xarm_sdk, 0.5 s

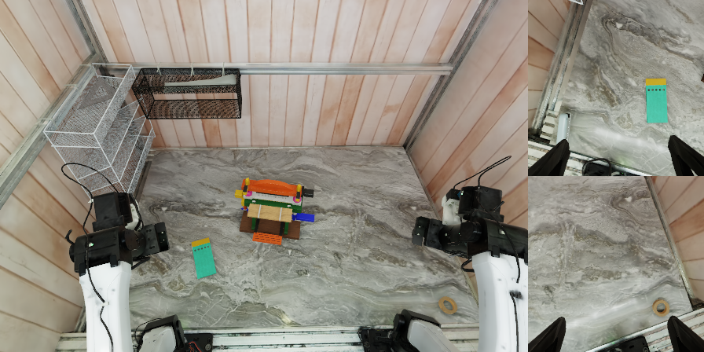R 198 -374 230, 44 -16 -89, -33 -94 0, 93. L 199 364 230, 45 13 -88, 29 -96 0, 91. Camera -123 71 887, 63 -2 -78, -2 -100 0
right.set_servo_cartesian([197.7, -374.4, 230.4, 179.9, -27.6, -19.4])
right.set_gripper_position(845)
left.set_servo_cartesian([199.3, 363.9, 230.1, 179.8, -27.9, 16.8])
left.set_gripper_position(826)

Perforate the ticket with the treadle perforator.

right.set_servo_cartesian([197.8, -374.5, 230.4, 179.8, -27.6, -19.4])
right.set_gripper_position(850)
left.set_servo_cartesian([199.7, 364.4, 229.7, 180.1, -28.1, 17.0])
left.set_gripper_position(827)
